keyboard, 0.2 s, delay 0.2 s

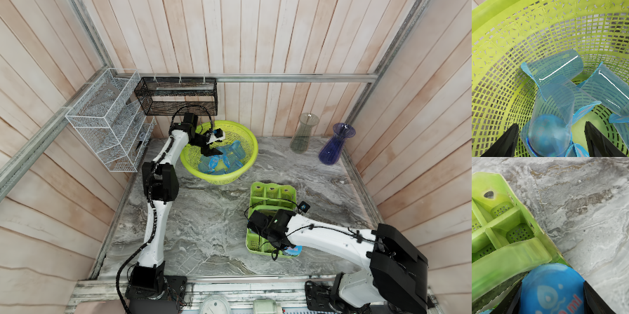R 208 715 250, 46 77 45, 70 0 -71, 57. L -79 681 625, 77 60 19, 6 23 -97, 67. Camera 799, 0 77 64, 100 0 0

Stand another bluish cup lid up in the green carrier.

R> a1 r8 s1 z15 L> d7 f6 w1 x1
